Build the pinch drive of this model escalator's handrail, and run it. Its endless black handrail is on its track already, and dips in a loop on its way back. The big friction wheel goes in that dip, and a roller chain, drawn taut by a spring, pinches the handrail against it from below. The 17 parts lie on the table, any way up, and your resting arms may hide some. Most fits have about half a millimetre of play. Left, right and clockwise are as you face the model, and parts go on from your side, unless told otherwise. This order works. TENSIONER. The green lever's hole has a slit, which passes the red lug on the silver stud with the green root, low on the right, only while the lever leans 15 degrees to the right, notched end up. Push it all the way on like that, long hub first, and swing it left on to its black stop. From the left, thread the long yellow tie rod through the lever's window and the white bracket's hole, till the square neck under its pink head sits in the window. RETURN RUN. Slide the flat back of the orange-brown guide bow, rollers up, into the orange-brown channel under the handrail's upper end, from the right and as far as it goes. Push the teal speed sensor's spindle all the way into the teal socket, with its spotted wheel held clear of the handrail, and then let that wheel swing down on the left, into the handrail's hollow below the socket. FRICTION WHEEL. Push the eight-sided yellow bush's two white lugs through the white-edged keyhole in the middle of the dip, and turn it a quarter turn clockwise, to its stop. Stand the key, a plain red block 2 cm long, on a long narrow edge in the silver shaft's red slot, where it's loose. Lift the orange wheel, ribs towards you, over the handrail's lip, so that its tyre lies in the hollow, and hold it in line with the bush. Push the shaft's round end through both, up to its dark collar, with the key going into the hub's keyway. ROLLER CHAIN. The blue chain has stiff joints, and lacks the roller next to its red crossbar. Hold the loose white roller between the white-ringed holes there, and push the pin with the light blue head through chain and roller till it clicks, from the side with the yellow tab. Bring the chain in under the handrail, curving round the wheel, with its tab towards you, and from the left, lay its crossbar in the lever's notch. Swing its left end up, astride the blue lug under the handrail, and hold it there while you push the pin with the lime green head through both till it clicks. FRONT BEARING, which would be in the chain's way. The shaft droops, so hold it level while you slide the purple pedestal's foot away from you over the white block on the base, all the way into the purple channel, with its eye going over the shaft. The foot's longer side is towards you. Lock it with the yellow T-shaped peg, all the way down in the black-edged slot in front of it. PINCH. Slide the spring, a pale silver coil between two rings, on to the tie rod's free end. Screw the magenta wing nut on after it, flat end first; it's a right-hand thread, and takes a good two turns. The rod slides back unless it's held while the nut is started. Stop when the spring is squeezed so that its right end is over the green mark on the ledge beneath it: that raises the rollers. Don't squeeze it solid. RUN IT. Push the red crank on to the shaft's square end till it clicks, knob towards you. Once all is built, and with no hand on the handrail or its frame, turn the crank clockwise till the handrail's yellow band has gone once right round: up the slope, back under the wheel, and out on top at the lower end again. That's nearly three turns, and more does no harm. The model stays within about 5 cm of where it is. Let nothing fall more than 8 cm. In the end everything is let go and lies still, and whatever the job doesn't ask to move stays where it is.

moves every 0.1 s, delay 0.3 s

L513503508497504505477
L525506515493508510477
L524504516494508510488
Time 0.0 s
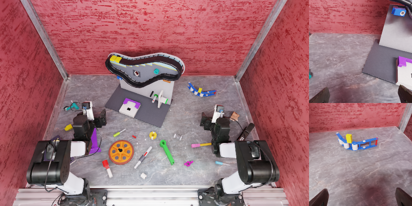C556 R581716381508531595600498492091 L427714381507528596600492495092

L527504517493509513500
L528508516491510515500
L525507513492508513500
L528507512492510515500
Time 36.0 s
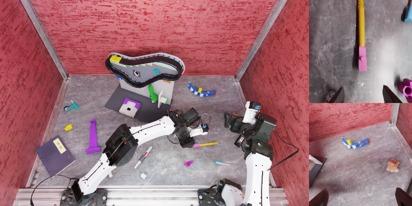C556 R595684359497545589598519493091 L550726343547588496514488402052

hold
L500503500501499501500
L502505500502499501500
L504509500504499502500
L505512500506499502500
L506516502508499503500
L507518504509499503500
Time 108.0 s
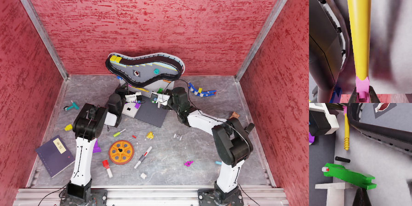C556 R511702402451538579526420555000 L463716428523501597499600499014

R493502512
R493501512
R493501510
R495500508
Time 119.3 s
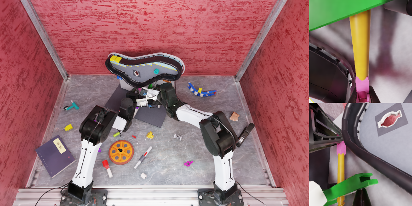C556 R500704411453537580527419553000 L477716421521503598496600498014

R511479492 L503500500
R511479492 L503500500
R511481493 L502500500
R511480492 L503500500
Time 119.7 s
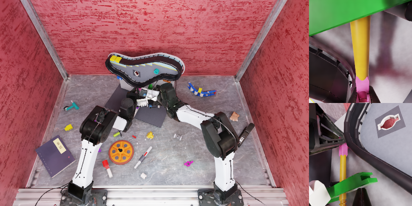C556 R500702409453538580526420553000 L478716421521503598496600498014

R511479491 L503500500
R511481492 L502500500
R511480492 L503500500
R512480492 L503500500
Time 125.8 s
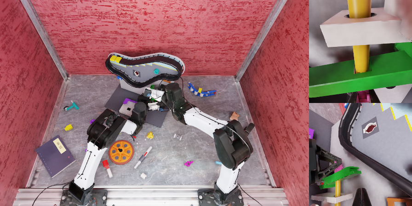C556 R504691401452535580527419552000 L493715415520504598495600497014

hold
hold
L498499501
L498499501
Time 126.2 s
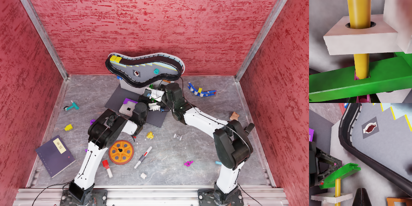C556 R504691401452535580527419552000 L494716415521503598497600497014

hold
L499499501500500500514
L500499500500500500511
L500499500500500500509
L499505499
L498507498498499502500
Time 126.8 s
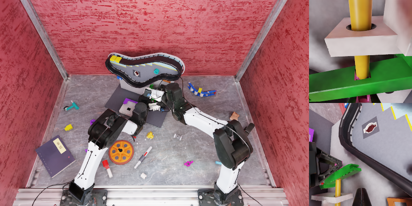C556 R504691401452536580527419552000 L495715415521502598497600498020

L498507498
L498507499
L497507499
L498507499
L498507499
L499506499
L499505499
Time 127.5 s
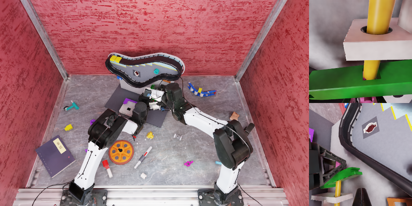C556 R504691401452536580527419552000 L495714415522501598499600499025

L499504499
L499503500
L499502500
hold
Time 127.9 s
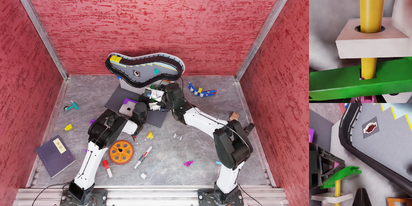C556 R504691401452536580527419552000 L495715415522502598498600499025

hold
hold
R514506500496505499540 L496500494
R528513499493510497540 L493501487
R530514499492510497538 L493498487
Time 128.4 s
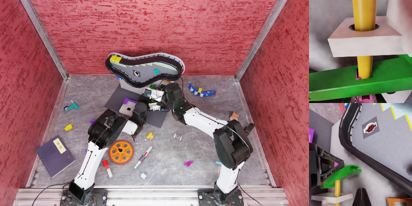C556 R504691401452536580527419552000 L494715415521503598497600498025

R536515494491512496514 L493492488
R539513490490514496507 L493492489
R536508488491513496500 L495486491
R539504486492514496500 L496476494505500497500
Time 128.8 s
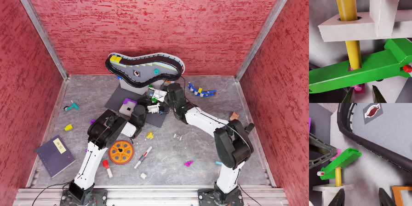C556 R509695402458540581529421554046 L493717412521503598496600497025

R542504484492515495500 L497470495506501496500
R539505483492514495500 L498469495507501495500
R541506482491514495500 L499471495507501495500
R543507480491515494500 L500473496506501495500
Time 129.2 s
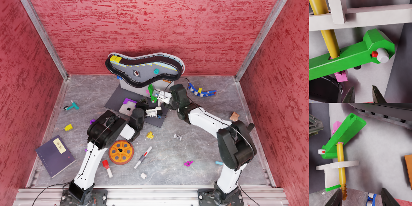C556 R519701401471550581532425558053 L490723409521510597493599492025

R541507479491514494500 L499474496506501496500
R542506478492515493500 L500473498506500496500
R544506478492515493500 L501472499506500495500
R542505478492514493500 L501473500506500495500
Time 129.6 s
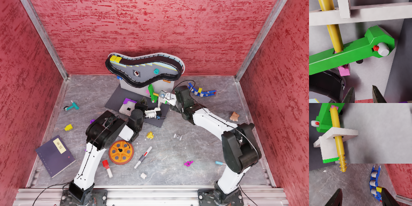C556 R532705397487560579537429560053 L489722406521509597493599492025

R545504478492515492500 L501473500506501496500
R546503477492515492500 L502474500506501496500
R543502478492514492500 L502474501506501496500
R545501478492514491500 L502477501506501496500
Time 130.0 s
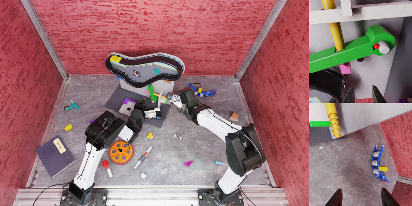C556 R544708393503567575542431560053 L489722406521509597493599492025

R546500479491514491500 L502485501504501497500
R544499480492513491500 L502494500
R545496482492514491500
R545493485492514491500
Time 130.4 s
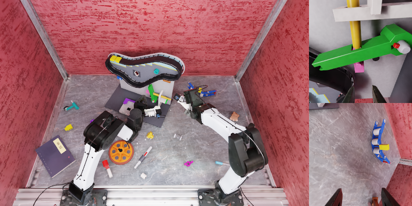C556 R557711390518572567545433559053 L489716406521504598496600497025

R543491487493513491500
R545492491492512491500
R546497492490512491500
R546500494489512491500
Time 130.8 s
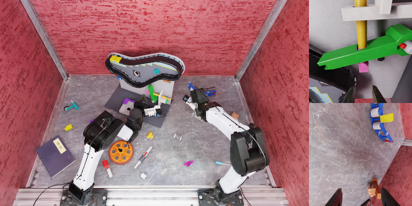C556 R570712386533575558548434558053 L489715406521503598497600498025

R546501493488511491500
R546500491488510491500
R544499491488509492500
R540500491488508493500
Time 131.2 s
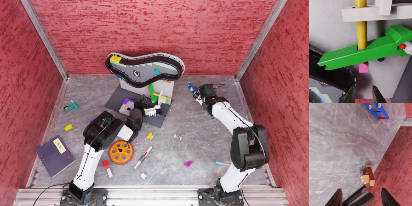C556 R585712387545576547552435555053 L489715406521503598497600498025

R533502492489505494500
R527503491490503495500
R522502491491502495500
R514499494493501496500
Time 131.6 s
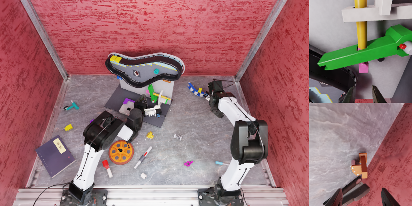C556 R597712387554576536556436553053 L489715406521503598497600498025

R510500497495500497500
R507502498496499497500
R508504498496499497500
R508505498496498498500
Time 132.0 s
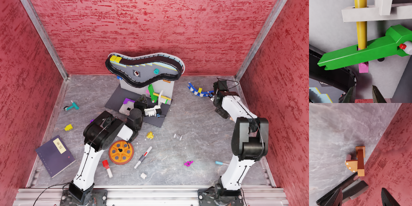C556 R605715386557577529557438554053 L489715406521503598497600498025

R508505498496498498500
R508506498497498498500
R507507497496498498500
R504507496496498498500
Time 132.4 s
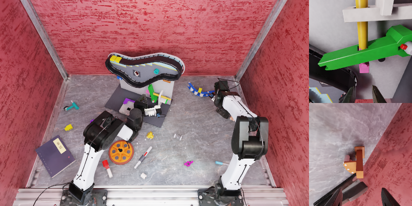C556 R607716387558577528556438554053 L489715406521502598497600498025

R502506495495498499500
R501505494495499499500
R501505494495499499500
R500504494496499499500
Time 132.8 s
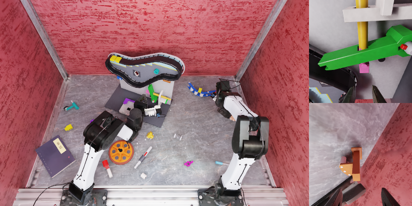C556 R609716388558576529556437554053 L489715406521502598497600498025

R500503494496499499500
R501502494496499499500
R501502494496499499500
R501502495497499499500
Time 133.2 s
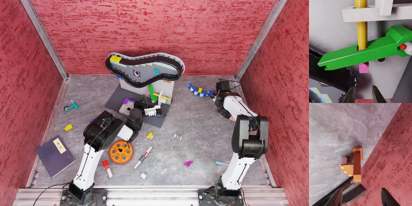C556 R609717388558576528556437554053 L489715406521503598497600498025

R501501496
R500500497
hold
hold
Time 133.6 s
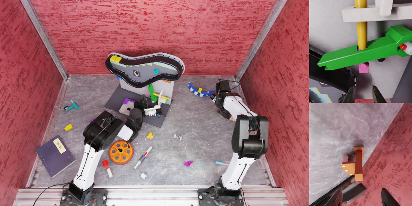C556 R609718386558577527555438557053 L489715406521503598497600498025

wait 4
R500498501
R500498501
hold
R500498501
hold
hold
hold
R500498501
R502501501
R503503502
R506507502
R508510503500501500500
R510514503
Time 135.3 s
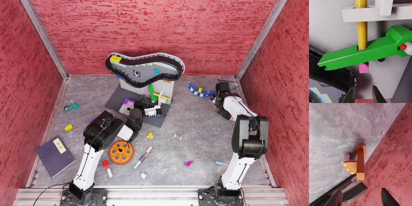C556 R609718386559577526554439557053 L489715406521503598497600498025

R511518504
R511523505499501501500
R510526505
R507524505
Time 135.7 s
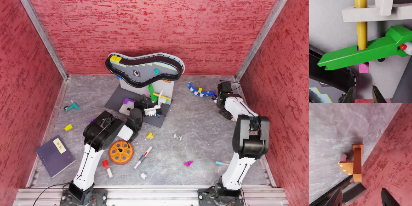C556 R612719386560576527555437555053 L489715406521503598497600498025

R503519504
R502517504
R503518504
R504520504498499502500
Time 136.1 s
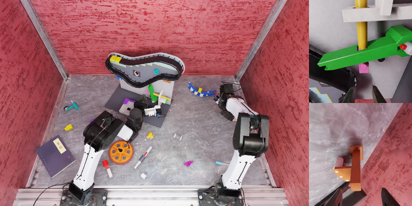C556 R616722387560575525556437555053 L489715406521503598497600498025

R504522503497499502500
R503521503497498502500
R500518503498498502500
R499516502498498502500
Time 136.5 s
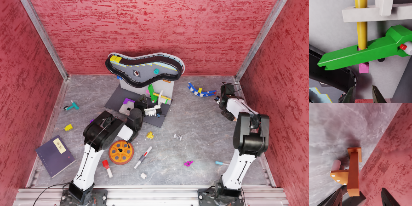C556 R617724388561575526555437554053 L489715406521503598497600498025

R498514502498499502500
R498514502498499503500
R498514502498499503500
R498514502498499503500
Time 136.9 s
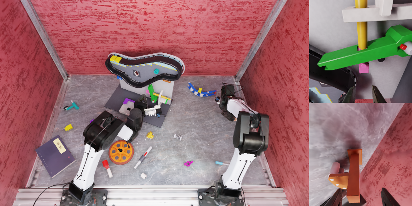C556 R618725388561575526555437555053 L489715406521503598497600498025

R498511501
R499506502
R499501502
hold
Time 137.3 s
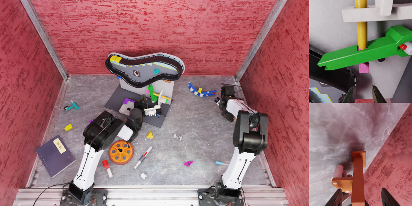C556 R618728388560576525555438556053 L489715406521503598497600498025

hold
R500499501500500500460
R500499500500500499460
R500499500500500499467
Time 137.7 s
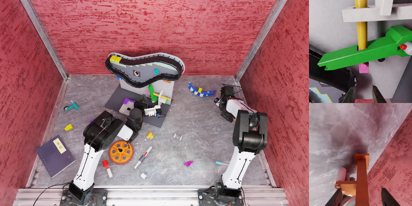C556 R617729388559577525556439556053 L489715406521503598497600498025

R500499501500500499486
R501499500500500499487
R501499500500500499487
hold
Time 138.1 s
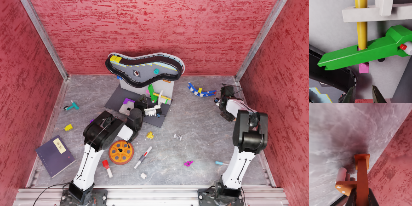C556 R617729388559577525556439556014 L489715406521503598497600498025

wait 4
R501484501
R501468502
R496453506504502500490
R490442508509503500490
R484450509515506501490
R478459511521508502490
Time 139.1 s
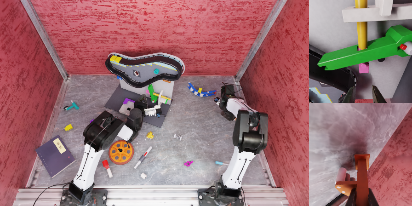C556 R618726389559577524556439557014 L489715406521503598497600498025

R475470515524510504490
R476477517527511505490
R477478518529512506490
R477478518531512507490
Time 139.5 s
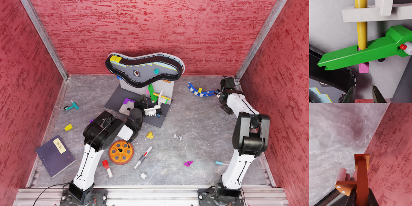C556 R613715393559574531558434547014 L489715406521503598497600498025

R476478518532512508490
R476477518532512509490
R476476518533512510490
R475475517533511511490
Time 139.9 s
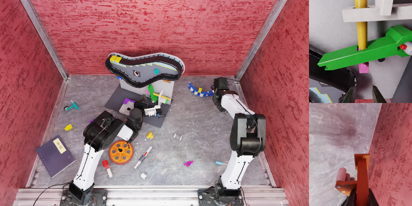C556 R606714398559570541565429527014 L489715406521503598497600498025

R475474516533511512490
R474473516533510513490
R474472515533510514490
R474472514533510515490
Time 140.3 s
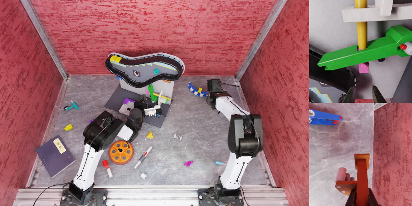C556 R599713402558564550571430507014 L489715406521503598497600498025

R474471513533510516490
R474470512533509516490
R474470510532509517490
R474469509532508518490
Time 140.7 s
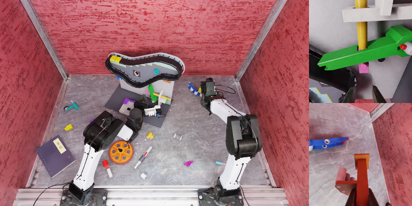C556 R590711406555557561579441484014 L489715406521503598497600498025

R474468509532508519490
R474467507532507520490
R474467506531507521490
R473466505531507522490
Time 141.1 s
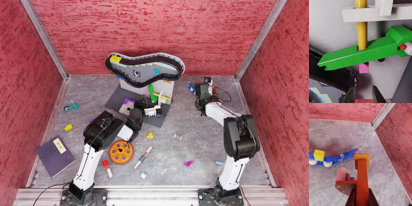C556 R582709407552549570585458467014 L489715406521503598497600498025

R474466504530506523490
R474466502530506523490
R475467500529505524490
R475466500529505524490
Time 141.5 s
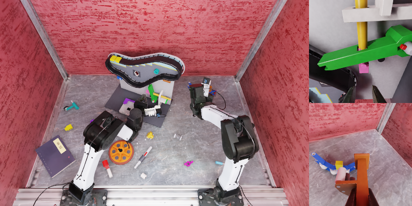C556 R574707408548542577588481456014 L489715406521503598497600498025

R475466499528504525490
R475465498528504525490
R476465496528503526490
R476465495527503527490
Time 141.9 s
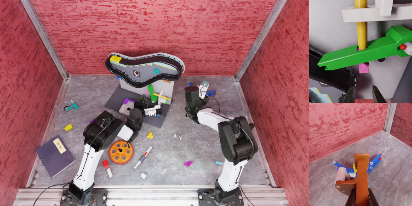C556 R566704408544535583587507451014 L489715406521503598497600498025

R477465494526503527490
R477465494526502528490
R478465492525502528490
R479466491524501528490
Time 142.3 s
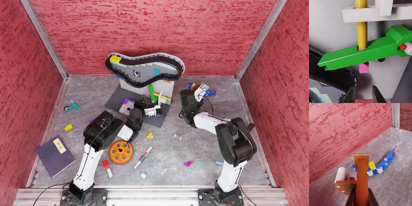C556 R559701406539528588582533453014 L489715406521503598497600498025

R479466490524500529490
R479466489524500529490
R480467487523500529490
R480466487522499530490
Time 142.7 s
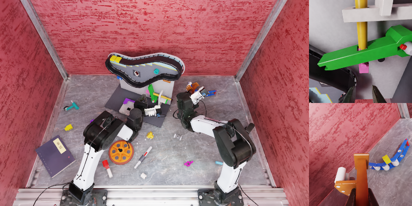C556 R552698404535521591571558460014 L489715406521503598497600498025

R482466486521499530490
R483466486521498530490
R483467485521498530490
R483469484520497530490
